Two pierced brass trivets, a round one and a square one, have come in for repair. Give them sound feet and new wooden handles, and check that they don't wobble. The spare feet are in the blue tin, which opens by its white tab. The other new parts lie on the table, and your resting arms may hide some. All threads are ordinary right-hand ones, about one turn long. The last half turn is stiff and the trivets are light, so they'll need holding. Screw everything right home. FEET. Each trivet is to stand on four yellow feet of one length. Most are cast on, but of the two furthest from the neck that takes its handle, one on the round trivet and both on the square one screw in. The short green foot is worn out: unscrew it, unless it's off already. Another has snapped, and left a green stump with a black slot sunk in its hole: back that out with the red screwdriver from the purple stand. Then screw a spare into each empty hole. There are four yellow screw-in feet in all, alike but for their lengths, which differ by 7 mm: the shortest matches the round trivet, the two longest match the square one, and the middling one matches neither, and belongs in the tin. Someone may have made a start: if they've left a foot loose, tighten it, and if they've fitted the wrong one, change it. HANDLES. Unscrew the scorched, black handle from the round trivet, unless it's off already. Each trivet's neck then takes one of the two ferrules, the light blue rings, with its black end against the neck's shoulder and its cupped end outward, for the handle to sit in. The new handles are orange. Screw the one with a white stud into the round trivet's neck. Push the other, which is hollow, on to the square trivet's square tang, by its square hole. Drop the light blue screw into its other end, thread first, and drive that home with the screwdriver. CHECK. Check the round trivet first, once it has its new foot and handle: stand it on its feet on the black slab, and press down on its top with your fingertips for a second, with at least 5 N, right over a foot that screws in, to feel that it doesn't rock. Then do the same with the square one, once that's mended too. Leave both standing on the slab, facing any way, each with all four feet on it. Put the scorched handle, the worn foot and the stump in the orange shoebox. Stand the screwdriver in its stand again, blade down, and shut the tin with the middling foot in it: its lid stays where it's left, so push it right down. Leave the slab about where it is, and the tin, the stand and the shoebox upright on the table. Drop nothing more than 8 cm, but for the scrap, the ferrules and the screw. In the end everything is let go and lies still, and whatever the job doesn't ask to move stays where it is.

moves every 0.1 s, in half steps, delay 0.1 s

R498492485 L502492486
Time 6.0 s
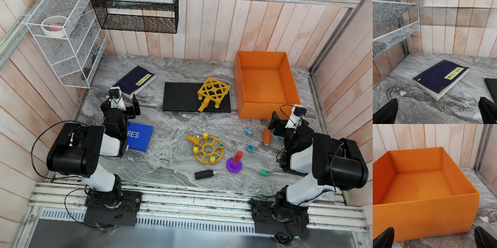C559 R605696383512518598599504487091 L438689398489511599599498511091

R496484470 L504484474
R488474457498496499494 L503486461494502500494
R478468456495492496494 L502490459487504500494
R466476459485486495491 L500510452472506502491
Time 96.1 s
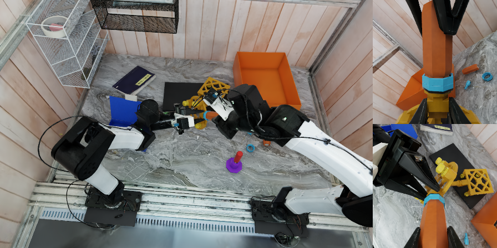C559 R527657353457571556574492567030 L519670364599498517514566426022

R499504502427616599500
R498504501426616601500 L499496502
R499502502426620601500 L499496504
R499502502426620601500 L499494504
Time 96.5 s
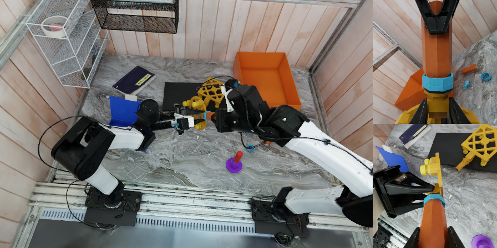C559 R527657353457571556589544512030 L519670364599498516514566426022

R499502502426618601500 L499496502
R499502502426618601500
R499502504426618603500
R501502504446588576518
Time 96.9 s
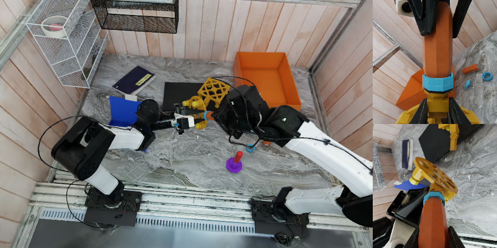C559 R526657353456571555551571450030 L519670364599498517514567427022

R503504505467556547519
R503504505485530523510
R505502506495516511500
R505502506501508504500
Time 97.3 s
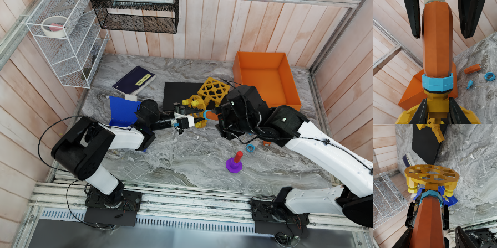C559 R526657352455571555523569431048 L518669364598497518515567428022

R505502506
R505502504526468470500
R505496504549434441500
R505494504568404418500
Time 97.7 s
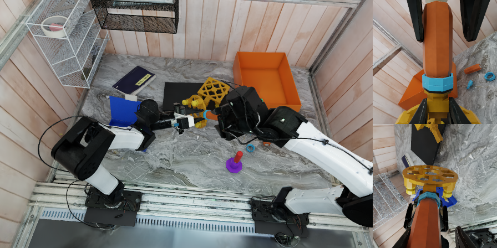C559 R526658353456571555535570438048 L518669364598497518515567428022

R505492504578388404500
R505492504584380398500
R505492504585376396500
R506492502587374394500
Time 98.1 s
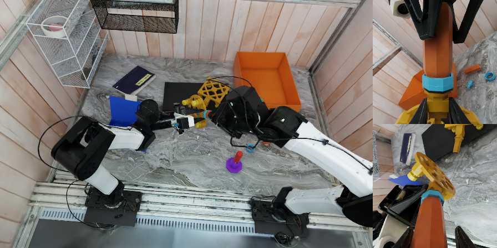C559 R526658352456571555583556495048 L518669364598497518515567428022

R506492502588374392500
R506492502588372392500
R506492502589372391500
R506492502589370391500
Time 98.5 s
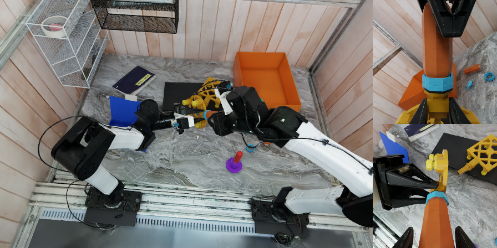C559 R526658352456571555581504559048 L519670364598497518515567427022

R506492502589370391500
R506492502589370389500
R506492502589368389500
R504492501589368389500
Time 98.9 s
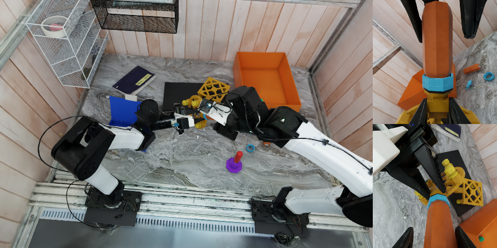C559 R526659352457571556523449583048 L519670364598497518515567427022

R504492501589368389500
R504494501589368389500
R504492501589366389500
R502492501566400417500
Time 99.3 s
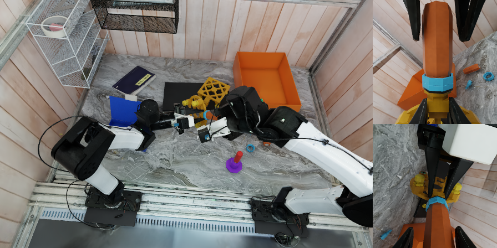C559 R526659352457571556448430548048 L519670364598497518515567427022

R502492501545436447500
R502492501526464470500
R502492501515480484500
R502494499509488492500
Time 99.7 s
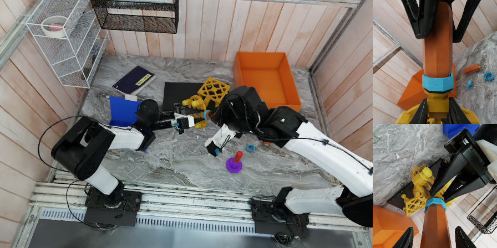C559 R527659352457571556425437521048 L519670364598497518515567427022

R502492499506492495500
R502492499505496497500
R502494499
R502494499
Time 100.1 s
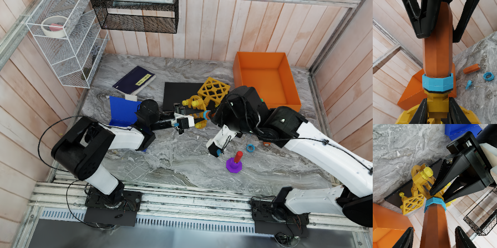C559 R527658352457570556423439517048 L519670364598497518515567427022

R502496501
hold
hold
hold
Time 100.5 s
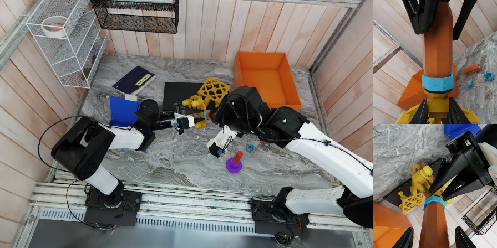C559 R527658352457570557423438517048 L519670364598497518515567427022

R501498504496500501500
R502498507489500503500
R501498504491500503495
R499500502491498502495
R497508497492498500495
R497508497492498498495
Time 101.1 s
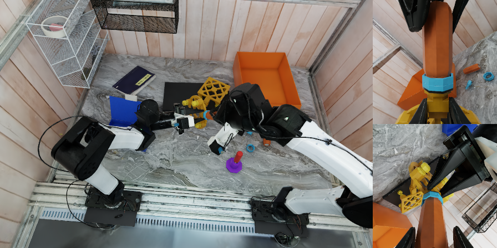C559 R527657353456570556424437518043 L519670364598497518515567427022

R499508498492498498495
R498508499492498498495
R498506499494498498495
R499504498496500499495
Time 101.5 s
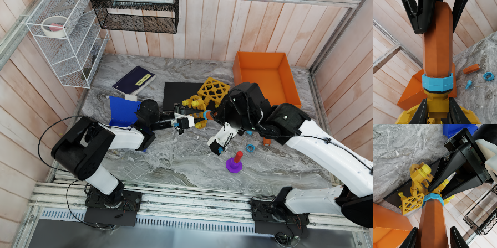C559 R527657353456571554424438519035 L519670364598497518515567427022

R501502498498500499495
R501500498500500500495
R500500500500500500495
R500500500500500500495
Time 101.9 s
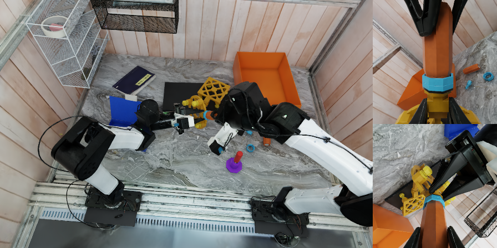C559 R527657353456572554423439519031 L519670364598497517515567427022

R500500500500500500495
R500500500500500500495
R500500500479534527508
R500502500461568555500
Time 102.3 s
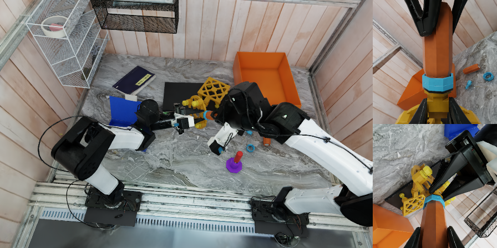C559 R527658353456572553424438520031 L519670364599498517514566426022

R499500502443598579500
R499502502435614593500 L499496504
R501502504429622600500 L499494504
R501502502428624602500 L499496502
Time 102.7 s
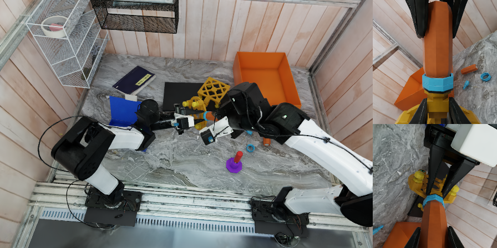C559 R527658353455571554470431566030 L519670364599498516514565425022

R499500502426624603500 L499494502
R501500502423626605500 L499494502
R501500502421626606500 L499494502
R500502500421626606500 L500494500
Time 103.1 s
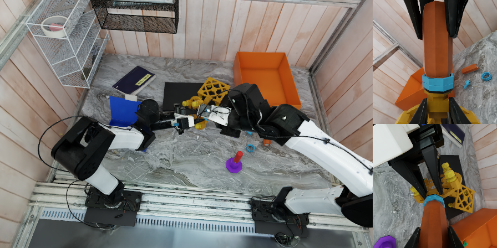C559 R527658353456571555541461583030 L519670364599498517514566426022

R500502500421624606500 L500496500
R501504498420626608500
R501504498420626608500
R501502498420626608500
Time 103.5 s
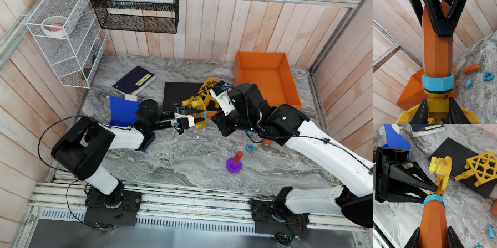C559 R527658353456571555586517548030 L518670364598498518515566427022

R500500500420626608500
R500500500420626608500
R500500500441594581500
R502500501464560552500
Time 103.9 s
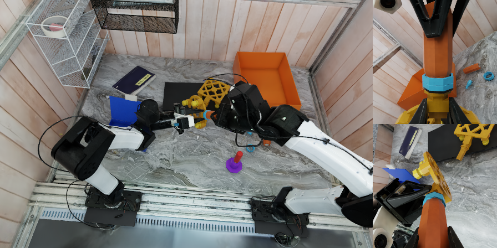C559 R526658353455571555578561485030 L518670364598497518515567427022

R502500501481536528500
R504500501491522518500
R504500501497516512500
R503500503498512508500
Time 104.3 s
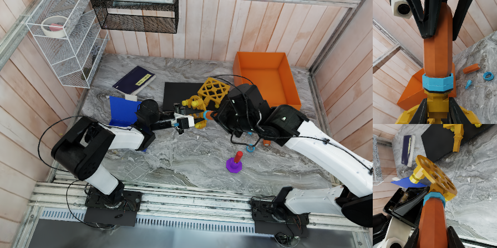C559 R526658353455571554569567471031 L518670364598497517515567427022

R503500503500508506500
R503500503501506502500
R503500503
R503500503
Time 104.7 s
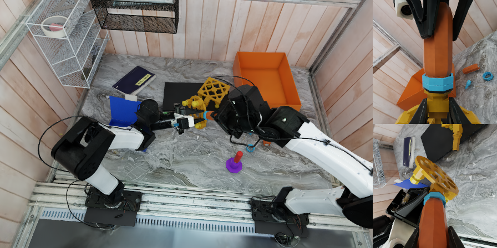C559 R526658353454570555566568468031 L519670364598498517514567427022

R503500503
R503500503
R503500503
R503500503483530524500
R503500503461560549500
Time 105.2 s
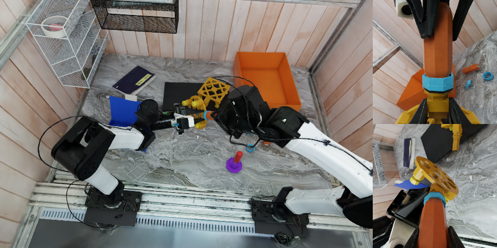C559 R526658353455569556564569466031 L518670364598498517514567427022

R503500503463556548500
R500500500473538534500
R501502498485518516500
R501502498491508508500
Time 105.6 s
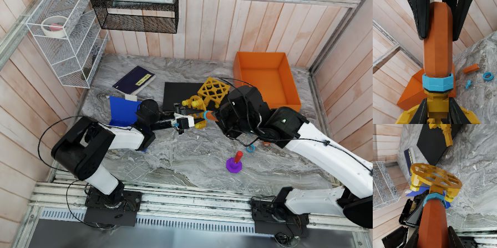C559 R526657354455569557540573444030 L519670364598497517515567427022

R501502498495502503500
R501504496
R501504496
R501504496
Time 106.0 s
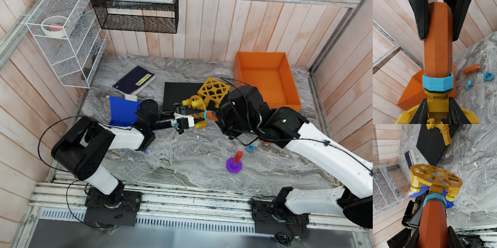C559 R526657354455569557537573442029 L518670364598497517515567427022

R501504496
R501502496
R499502496
R501504496
R501502498
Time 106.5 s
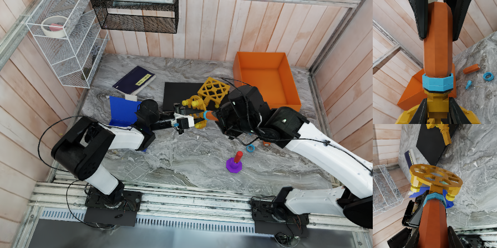C559 R526657354455569557537572442029 L518670364598497517515567427022

R501504498499498498519
R501502498499498498519
R499500498500498500511
R494496500 L500504500
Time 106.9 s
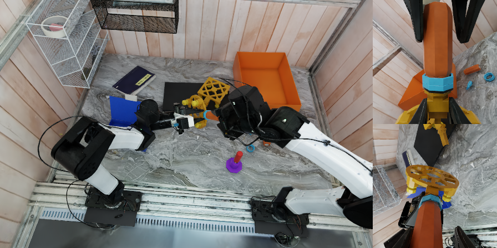C559 R527658353456570556538571441048 L518669364598496517515567428022

R493494502 L500504500
R493494502 L500506500
R495494503523470478500 L500506500
R495494503544438450500 L502506501
R496494501560414430500 L500506500
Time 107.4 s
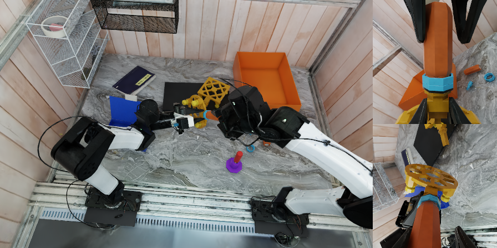C559 R527658353455570555550571450048 L518669364598496517515567428022

R496494501568402418500 L500506500
R496494501572394413500 L500506500
R497494503575392409500 L500506500
R499492504575390409500 L500504500
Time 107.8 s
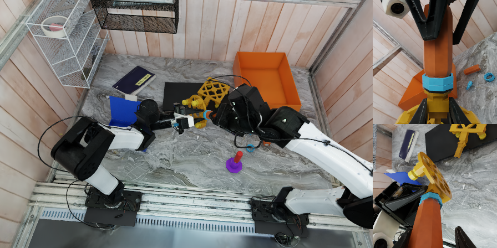C559 R527658353456570555586550506048 L518669364598497517515567427022

R498492501575390407500
R496492501575390407500
R496492501575388407500
R499492504577390408500
